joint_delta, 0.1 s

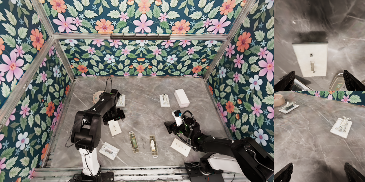R joints 24 70 8 33 -1 1, 281 -173 79, 79 37 -48, 42 -91 -1, 91. L joints -19 110 79 -63 6 -34, 312 188 66, -10 -6 -99, 27 -96 3, 86. Camera -108 106 923, 61 -8 -79, -11 -99 2

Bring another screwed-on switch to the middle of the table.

R500500500500500500501 L501505481482514497501
